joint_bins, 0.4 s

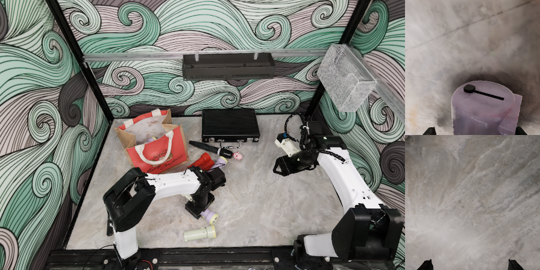R joints -3 78 68 -65 -18 -20, 279 -264 169, 28 29 -92, 37 -91 -18, 58. L joints -54 105 65 -52 0 -104, 181 54 20, -1 2 -100, 76 -65 -2, 59. Camera -161 25 879, 66 2 -75, -1 -100 -3

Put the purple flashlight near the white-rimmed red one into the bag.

128 128 128 128 128 128 161 128 128 128 128 128 128 166
